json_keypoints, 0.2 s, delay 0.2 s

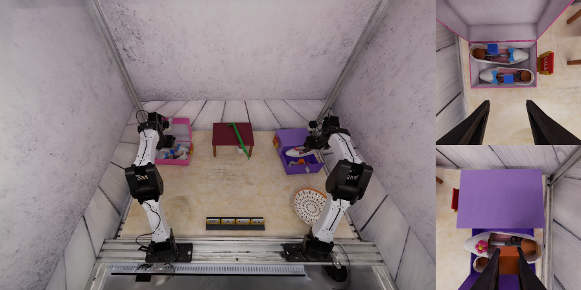R 500 -420 152, 51 5 -86, 8 -100 -2, 24. L 480 364 177, 38 -2 -92, -6 -100 0, 56. Camera -139 71 902, 65 2 -76, 0 -100 -2
{"right": {"points": [439.6, -426.6, 255.3, 498.7, -398.6, 152.3, 502.0, -442.2, 151.6]}, "left": {"points": [434.5, 367.3, 288.2, 478.4, 326.5, 177.6, 482.6, 402.1, 177.3]}}

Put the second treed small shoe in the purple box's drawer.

{"right": {"points": [440.8, -427.0, 250.2, 499.4, -411.0, 146.2, 500.8, -430.9, 145.9]}, "left": {"points": [434.3, 367.3, 288.1, 478.2, 326.3, 177.5, 482.4, 402.2, 177.1]}}
